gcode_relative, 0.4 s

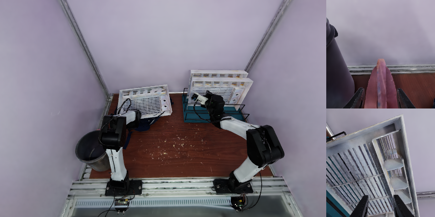R 507 -213 238, 99 -2 -16, 14 -33 93, 33. L 338 427 118, 4 96 -28, 100 -4 0, 41. Camera -116 77 861, 63 0 -78, -1 -100 -1

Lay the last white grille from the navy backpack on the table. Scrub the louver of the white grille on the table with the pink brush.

T1 G91 G1 X0.2 Y57.1 Z-6.7 A9.0 B4.0 C-1.1 S34.2
T2 G91 G1 X0.0 Y0.0 Z0.0 A0.0 B0.0 C0.0 S41.7
